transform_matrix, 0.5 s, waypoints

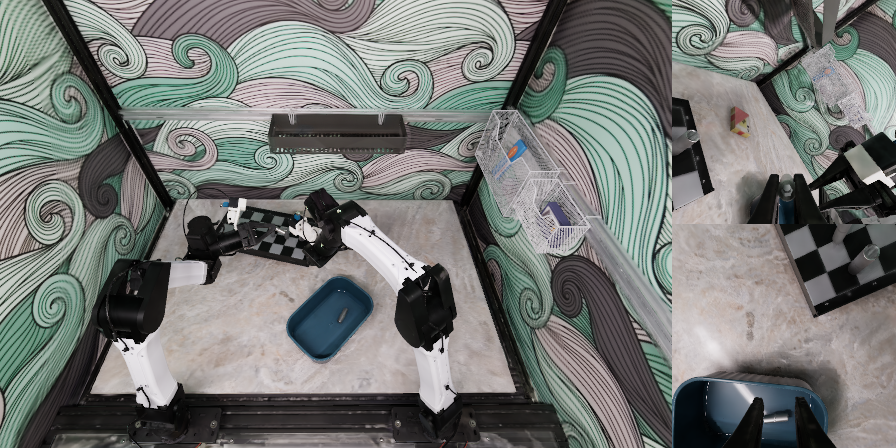R 368 -10 179, 18 35 -92, 79 -61 -7, 25. L 451 114 210, 42 -91 -1, -52 -25 82, 11. Camera -131 -64 909, 65 -1 -76, 0 -100 1
right matrix: 0.589 0.787 0.182 0.368 0.711 -0.612 0.347 -0.010 0.385 -0.075 -0.920 0.179; gripper: 0.025
left matrix: 0.744 -0.518 0.423 0.451 0.342 -0.249 -0.906 0.114 0.574 0.819 -0.008 0.210; gripper: 0.011

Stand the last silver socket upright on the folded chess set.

right matrix: 0.937 0.186 0.296 0.329 0.171 -0.982 0.076 -0.044 0.305 -0.021 -0.952 0.127; gripper: 0.026
left matrix: 0.589 -0.406 0.699 0.515 0.192 -0.770 -0.609 0.210 0.785 0.493 -0.375 0.194; gripper: 0.000
